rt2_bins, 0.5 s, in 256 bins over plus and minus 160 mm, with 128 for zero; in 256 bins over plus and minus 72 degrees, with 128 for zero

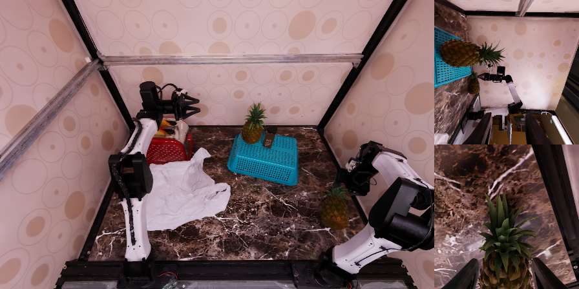R 286 -464 94, 3 -2 -100, -47 -88 0, 57. L 537 144 334, 5 -100 0, 2 0 100, 36. Camera -53 64 796, 64 0 -77, -1 -100 0

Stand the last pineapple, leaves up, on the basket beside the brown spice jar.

0 129 127 101 128 128 128 95 128 128 128 128 128 128 152
